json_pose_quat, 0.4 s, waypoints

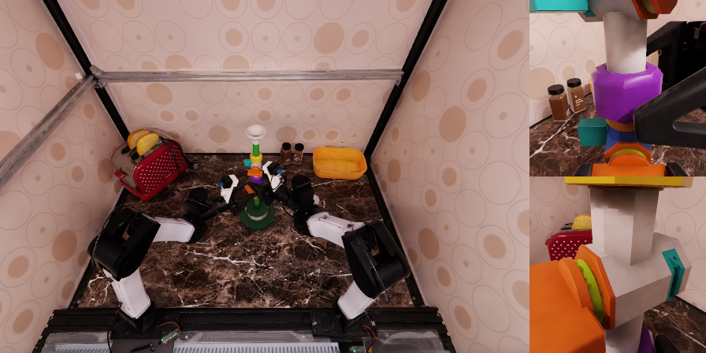R 397 -35 235, 63 78 -5, 78 -63 -1, 53. L 383 -3 188, 54 -84 0, -84 -54 0, 46. Camera -131 -52 878, 64 -1 -77, -1 -100 1
{"right": {"position": [0.397, -0.035, 0.235], "rotation": [0.300, -0.655, -0.308, -0.621], "gripper": 0.053}, "left": {"position": [0.383, -0.003, 0.188], "rotation": [0.340, 0.619, -0.340, 0.621], "gripper": 0.046}}

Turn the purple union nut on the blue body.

{"right": {"position": [0.399, -0.037, 0.235], "rotation": [0.295, -0.657, -0.303, -0.624], "gripper": 0.031}, "left": {"position": [0.380, -0.004, 0.186], "rotation": [0.334, 0.630, -0.329, 0.619], "gripper": 0.034}}
